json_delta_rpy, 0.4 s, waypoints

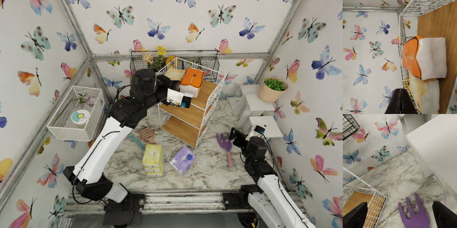R 296 -318 196, 94 -11 -32, -25 -88 -41, 89. L 342 35 509, 74 -64 -19, -14 12 -98, 0. Camera -118 60 878, 63 0 -77, -1 -100 -1

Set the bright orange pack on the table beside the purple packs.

{"right": {"position": {"x": 0.0, "y": 0.0, "z": 0.3}}, "left": {"position": {"x": 29.4, "y": -24.0, "z": 7.0}, "rotation": {"roll": 0.3, "pitch": -0.5, "yaw": 0.0}}}
